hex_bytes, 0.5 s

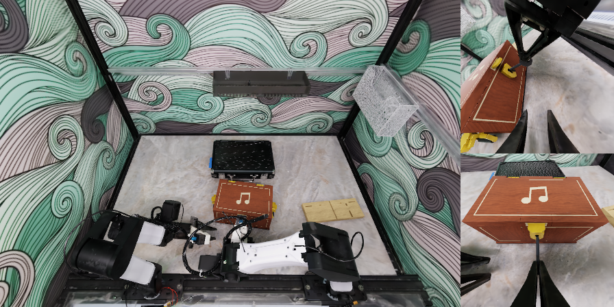R 33 783 296, 12 58 80, 99 0 -15, 5. L -69 823 311, 92 38 6, -16 51 -84, 29. Camera 871, 0 76 65, 100 0 0

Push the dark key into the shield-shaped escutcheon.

802801805800800800FFF8008008008057FF809ACC
